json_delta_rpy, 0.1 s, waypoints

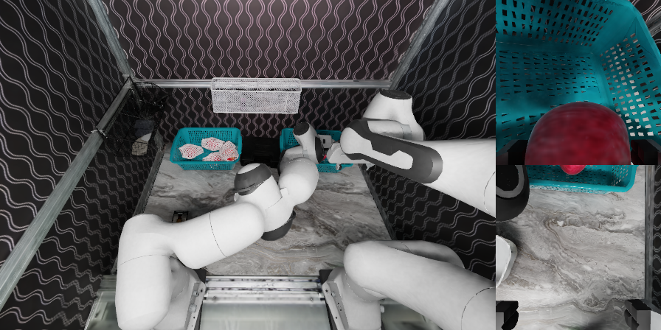R 329 -310 319, -2 -1 -100, -2 -100 1, 78. L 585 -309 100, 23 -53 -81, -28 -84 47, 73. Camera -124 61 886, 63 0 -78, 0 -100 0

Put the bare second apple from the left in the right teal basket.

{"left": {"position": {"x": 7.6, "y": -8.3, "z": -28.2}, "rotation": {"roll": 0.7, "pitch": -1.1, "yaw": 2.0}, "grip": 0.86}}
